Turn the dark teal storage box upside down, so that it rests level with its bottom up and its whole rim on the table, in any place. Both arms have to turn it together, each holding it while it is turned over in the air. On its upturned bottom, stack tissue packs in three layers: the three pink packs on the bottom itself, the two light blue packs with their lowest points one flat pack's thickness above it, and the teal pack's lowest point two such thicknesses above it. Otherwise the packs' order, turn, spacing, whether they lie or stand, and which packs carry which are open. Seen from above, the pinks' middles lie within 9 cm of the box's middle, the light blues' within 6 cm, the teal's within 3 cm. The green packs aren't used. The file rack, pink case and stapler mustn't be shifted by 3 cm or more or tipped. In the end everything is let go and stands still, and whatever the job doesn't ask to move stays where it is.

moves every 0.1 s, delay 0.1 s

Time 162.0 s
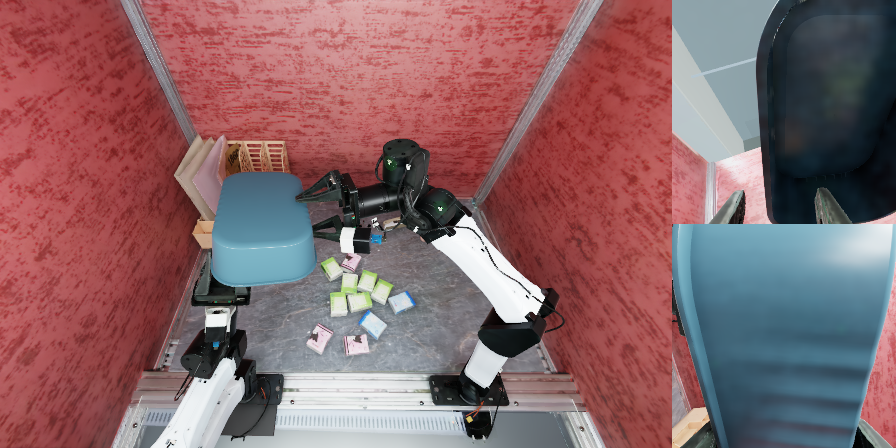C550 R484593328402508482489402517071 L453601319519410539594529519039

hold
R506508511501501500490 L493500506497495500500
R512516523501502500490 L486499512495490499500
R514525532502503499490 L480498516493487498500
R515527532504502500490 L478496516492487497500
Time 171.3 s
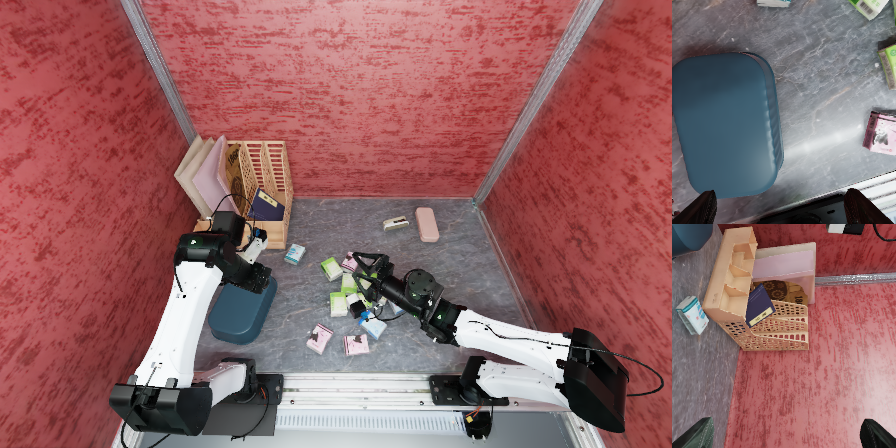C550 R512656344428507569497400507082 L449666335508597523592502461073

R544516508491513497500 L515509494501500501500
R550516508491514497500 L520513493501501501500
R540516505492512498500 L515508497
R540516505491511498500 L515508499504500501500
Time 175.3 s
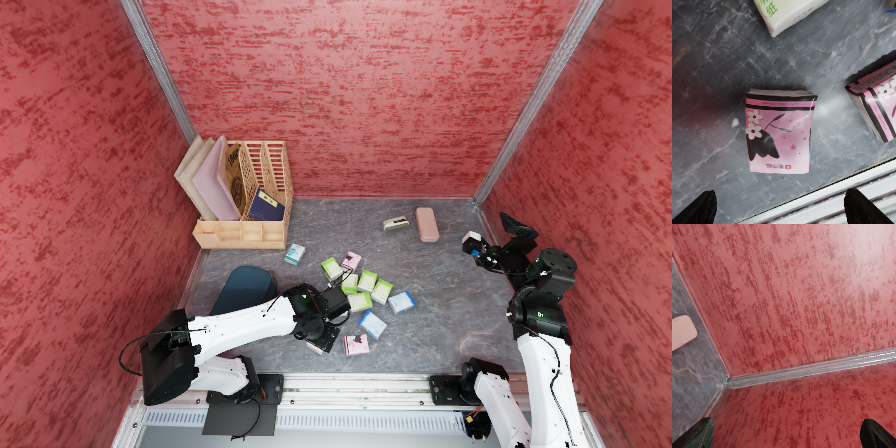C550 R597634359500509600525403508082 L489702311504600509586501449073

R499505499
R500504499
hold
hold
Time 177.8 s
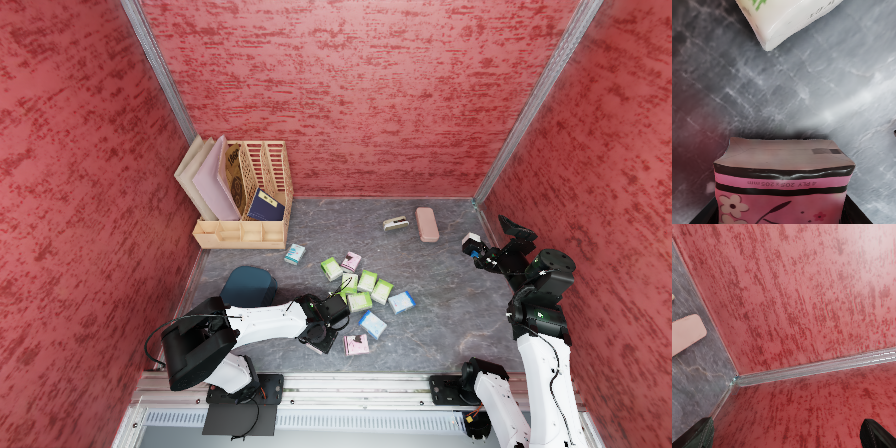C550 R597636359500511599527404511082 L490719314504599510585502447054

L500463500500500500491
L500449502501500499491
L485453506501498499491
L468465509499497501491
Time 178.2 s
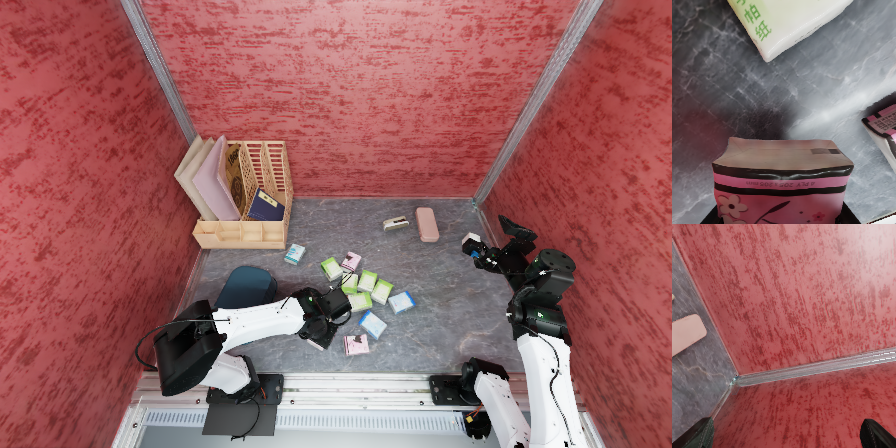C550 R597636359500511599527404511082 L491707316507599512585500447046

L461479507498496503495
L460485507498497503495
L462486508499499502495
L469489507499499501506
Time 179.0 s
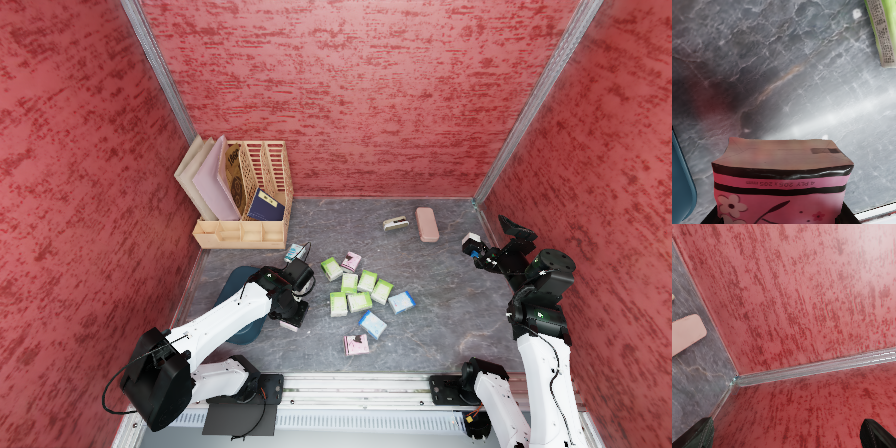C550 R597636359500511599527404511082 L469700325503599511591501459046

L471491506499501501500
L463488511500498500500
L462486514501498500500
L464482516502500499500
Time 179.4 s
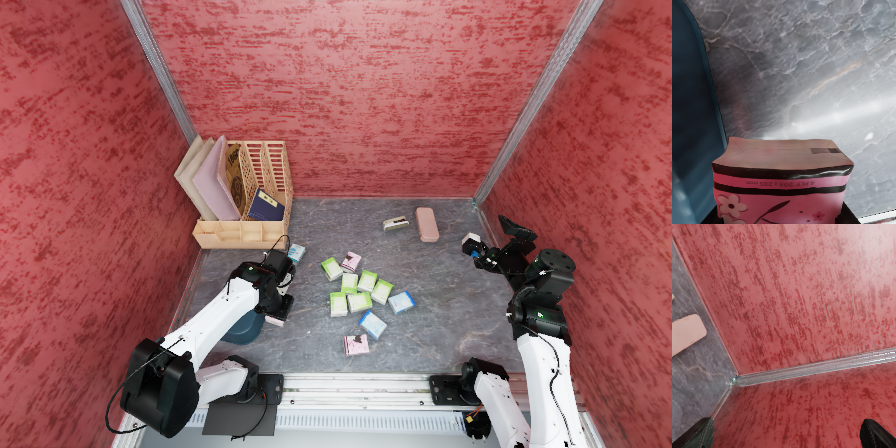C550 R597636359500511599526404511082 L458699329501600509593502464046

L465481517502501499500
L478486511501503499500
L478489511500503499500
L475489511500502499500
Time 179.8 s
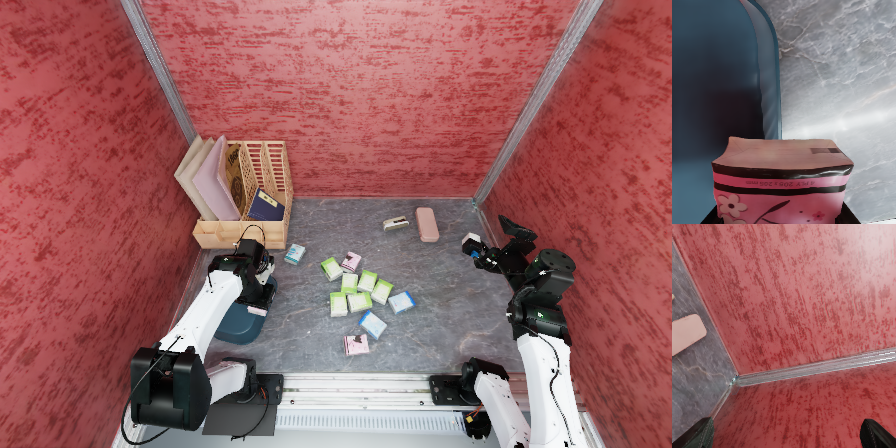C550 R597636359500511599526404511082 L446696334501599511595503469046

L477489512
L474487514501500499500
L473487514501500499500
L471487515501499499500
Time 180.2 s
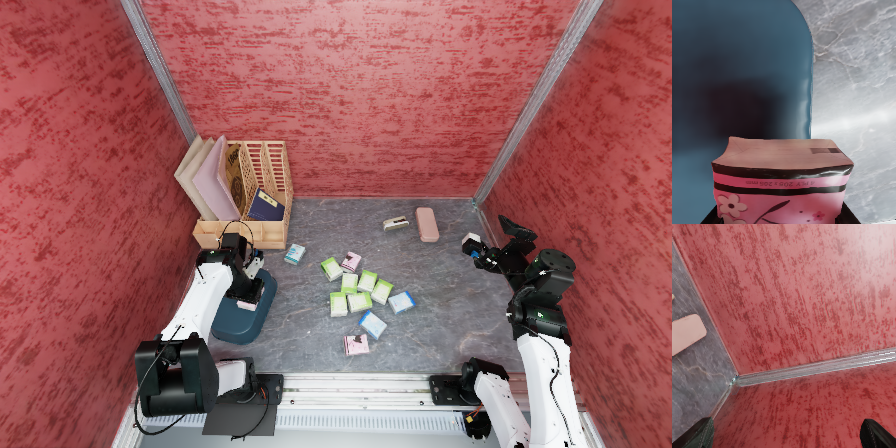C550 R597636359500511599526404511082 L437694338501599510596502472046

L479498511
L491508506
L497514503501503498500
L497515503
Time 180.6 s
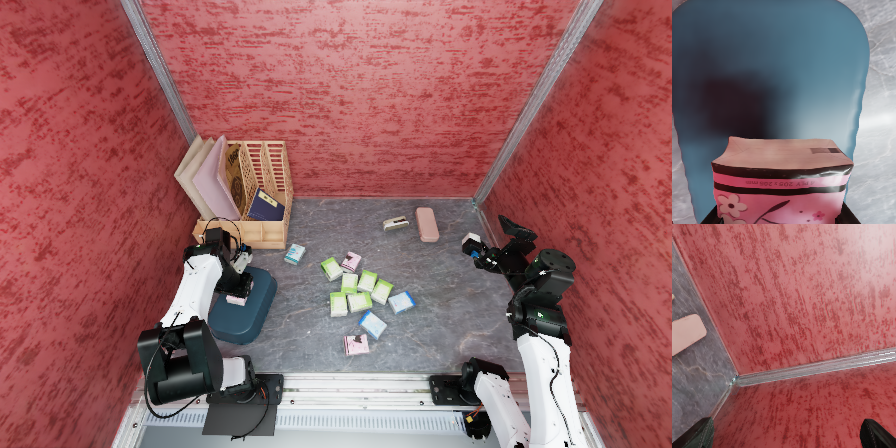C550 R597636359500511599526404511082 L430694341500600510596503473046

L497513504
L498510505
L499509505
L499509504
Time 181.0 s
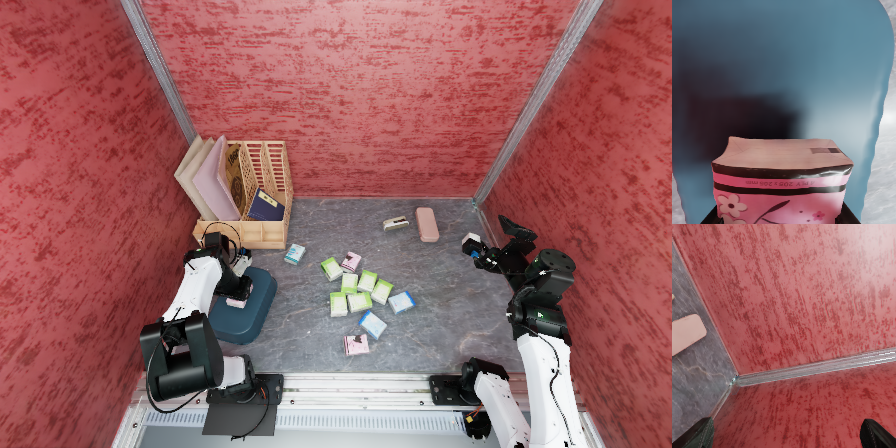C550 R597636359500511599526404511082 L428698341501600509596502473046

L499509504
L499509504
L500506503
L501503503
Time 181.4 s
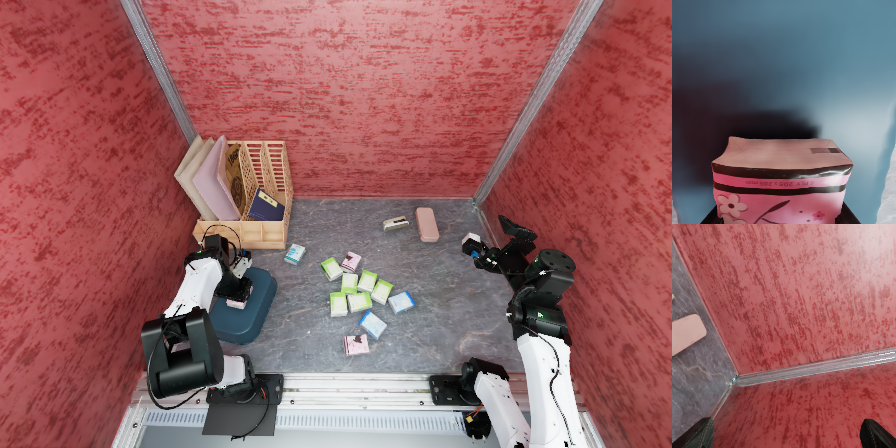C550 R597636359500511599526404511082 L427702341501600510596502472046

L502501502
L502500502
L502500501
L502500501
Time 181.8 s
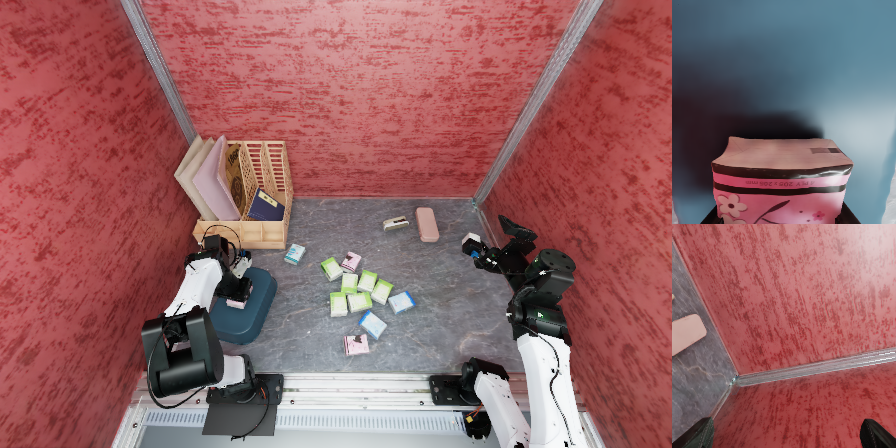C550 R597636359500511599526404511082 L427702342501599510596502472046

L502500501
hold
hold
hold
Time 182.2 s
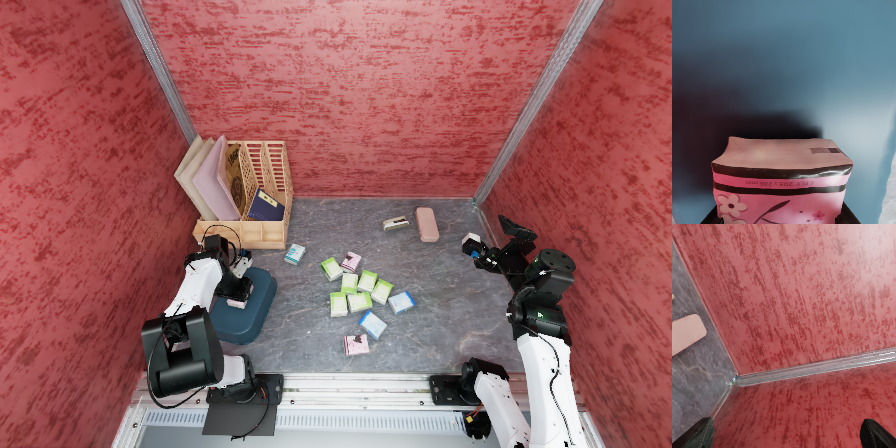C550 R597636359500511599526404511082 L428702342502599511596501472046

hold
L500501499500500500523
L500501499500500500523
L500500500500500500514
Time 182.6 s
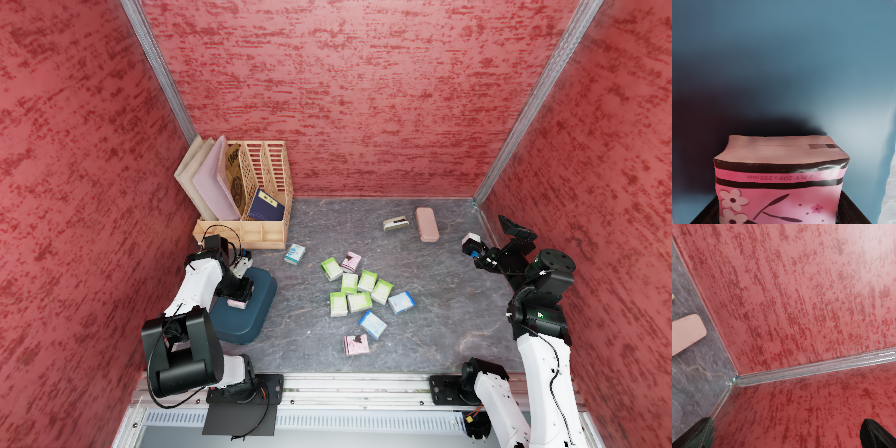C550 R597636359500511599526404511082 L428702342502599511596501472068

hold
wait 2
L500486500
L500474500
L505458506500500501505
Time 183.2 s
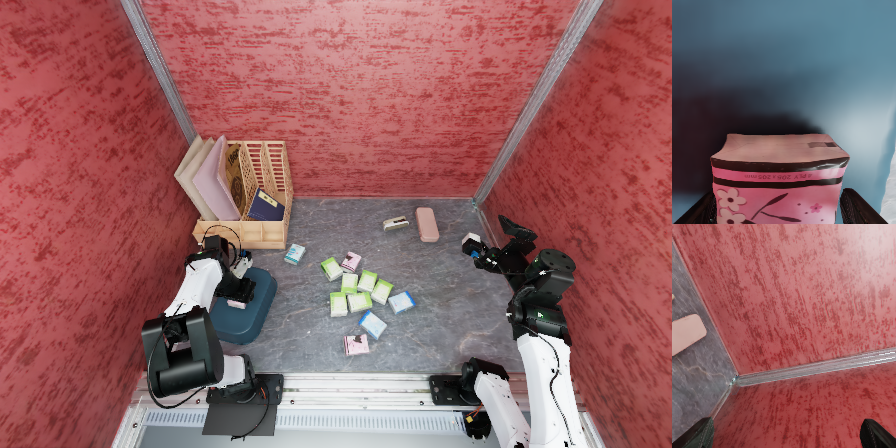C550 R597636359500511599526404511082 L428700342502599510596501472068

L510448511500501501505
L521464516
L529486518497501500500
L533505518494500500500
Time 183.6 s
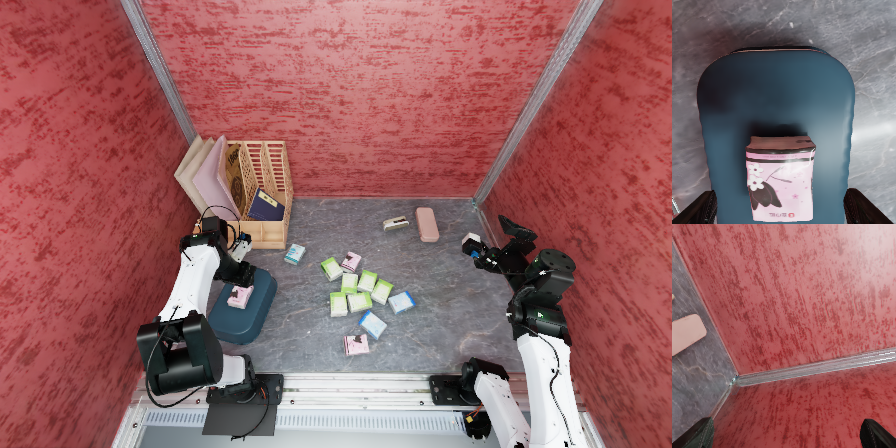C550 R597636359500511599526404511082 L431687349502599516595503469072

L522506513495499501500
L521501519
L523499523501498502500
L530500529
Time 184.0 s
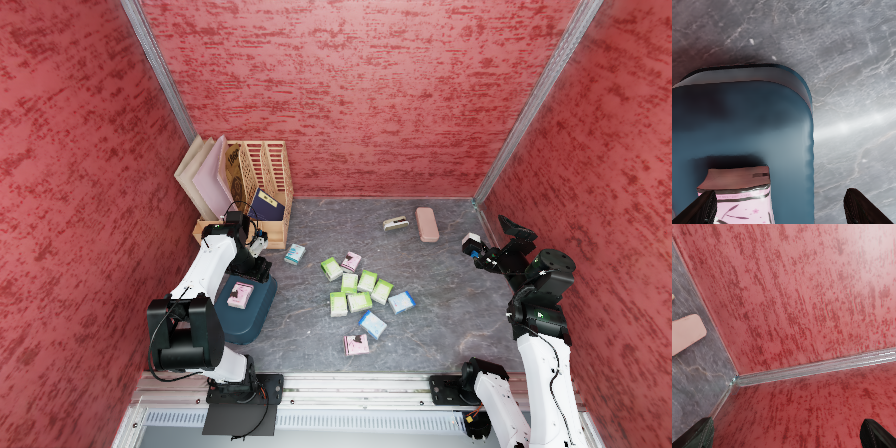C550 R597636359500511599526404511082 L442690354504599509594499466072

L524501524502499502500
L523501524502499502500
L526500525502499502500
L532501529502499502500
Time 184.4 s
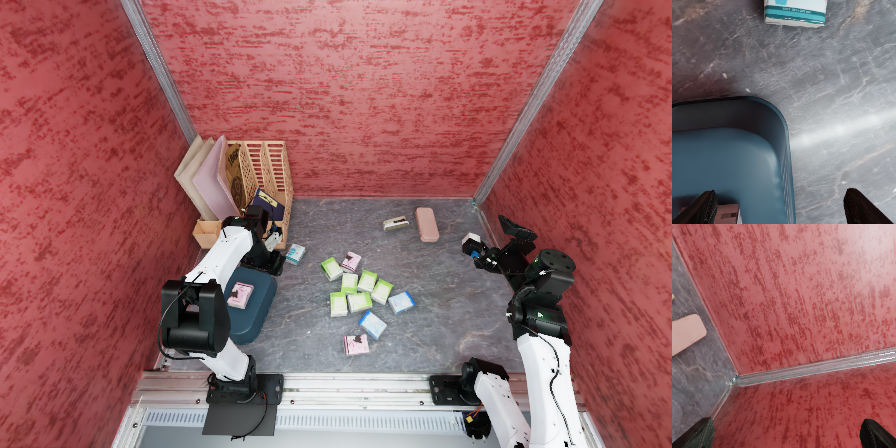C550 R597636359500511599526404511082 L451692360504600508593499464072

L527501523502500502500
L527501520502499502500
L529501520502499502500
L536502523502499502500
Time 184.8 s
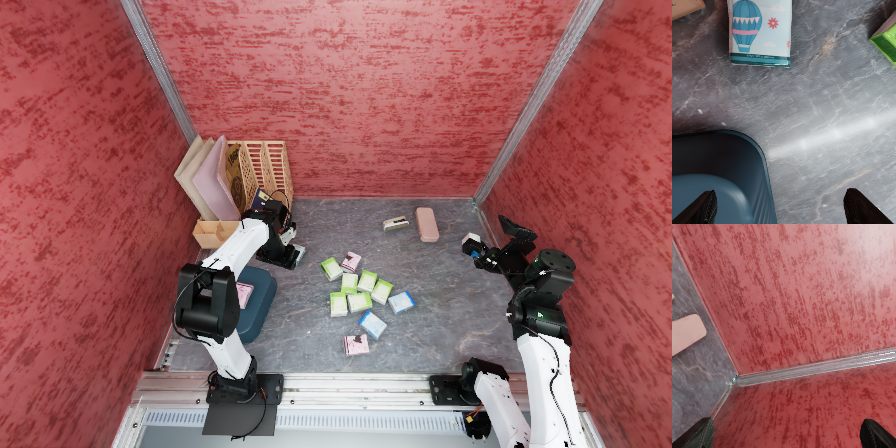C550 R597636359500511599526404511082 L460694366505600508592499462072

L529502518
L529503516502499502500
L531502516502499502500
L537503519502500502500
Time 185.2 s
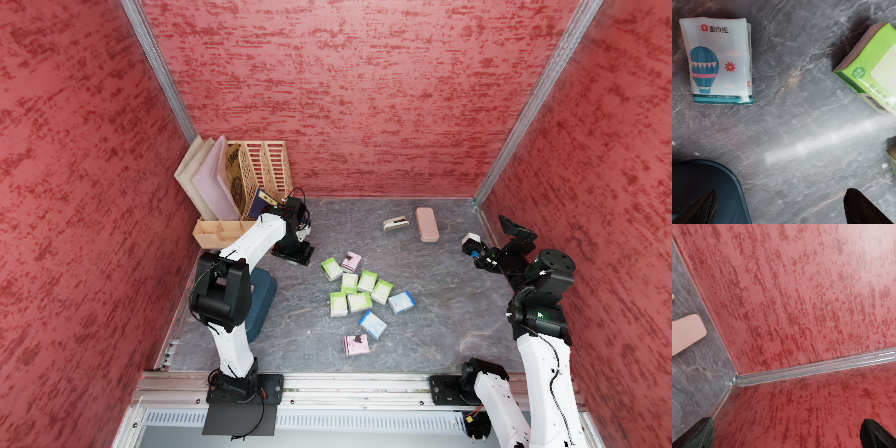C550 R597636359500511599526404511082 L471695370505600508591499460072

L531502514
L530503511501500502500
L531503511501499503500
L538504513501500503500
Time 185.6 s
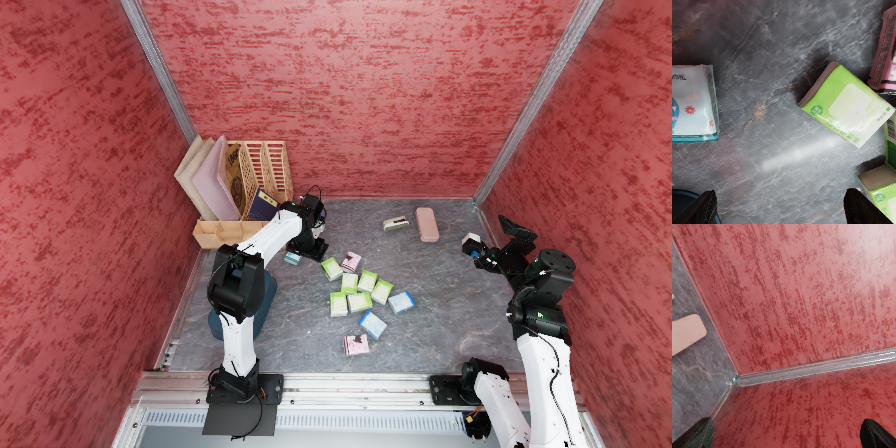C550 R597636359500511599526404511082 L482697375506599509590499457072

L531505508500500503500
L530506504500500503500
L530505503499499504500
L534504506500499503500
